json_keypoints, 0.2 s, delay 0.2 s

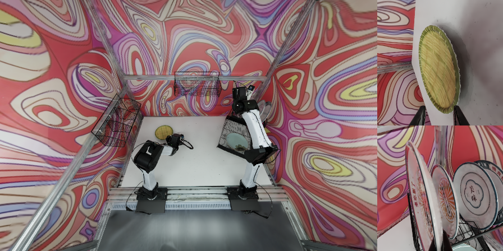R 481 -329 410, 66 -62 -41, -68 -73 1, 5. L 421 232 67, 79 38 -47, -39 -27 -88, 29. Camera -120 63 892, 64 -1 -77, 0 -100 0
{"right": {"points": [401.7, -254.5, 459.9, 489.9, -320.1, 410.2, 472.8, -338.5, 410.5]}, "left": {"points": [325.9, 186.4, 123.4, 411.5, 225.6, 44.9, 430.9, 239.0, 88.4]}}

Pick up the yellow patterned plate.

{"right": {"points": [414.6, -263.1, 461.1, 497.1, -341.3, 421.4, 482.3, -354.7, 422.0]}, "left": {"points": [322.4, 188.2, 105.7, 400.4, 234.0, 23.0, 422.9, 245.9, 65.7]}}
